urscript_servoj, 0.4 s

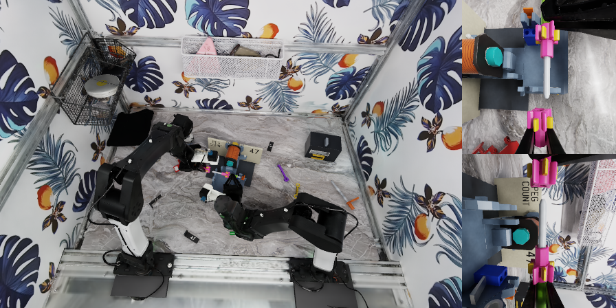R joints 69 106 45 40 66 -70, 287 8 145, 99 2 -16, 16 -3 99, 10. L joints -17 103 84 -62 29 82, 325 123 145, -1 -50 -86, -98 16 -8, 11. Camera -144 17 936, 56 0 -83, 3 -100 2
servoj([1.2010, 1.8433, 0.7809, 0.7016, 1.1466, -1.2133]) # right
rq_move(227) # right
servoj([-0.2917, 1.7897, 1.4633, -1.0894, 0.5117, 1.4308]) # left
rq_move(225) # left

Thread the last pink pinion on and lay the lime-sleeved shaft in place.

rq_move(255) # right
servoj([-0.2943, 1.7919, 1.4644, -1.1099, 0.5363, 1.4476]) # left
rq_move(255) # left
